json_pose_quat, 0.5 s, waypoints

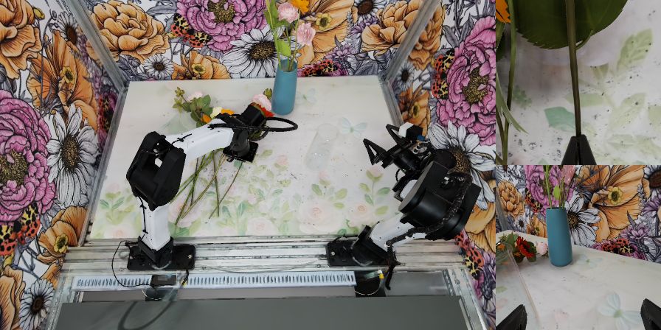R 318 -369 185, 85 53 0, 53 -85 -1, 94. L 327 49 63, 22 -9 -97, -37 -93 0, 4. Camera -160 22 888, 48 1 -88, -1 -100 -2
{"right": {"position": [0.318, -0.369, 0.185], "rotation": [0.199, -0.681, -0.191, -0.679], "gripper": 0.094}, "left": {"position": [0.327, 0.049, 0.063], "rotation": [0.023, 0.975, -0.186, 0.117], "gripper": 0.004}}

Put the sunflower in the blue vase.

{"right": {"position": [0.318, -0.368, 0.186]}, "left": {"position": [0.275, 0.035, 0.233], "rotation": [0.038, 0.920, -0.096, 0.377], "gripper": 0.000}}
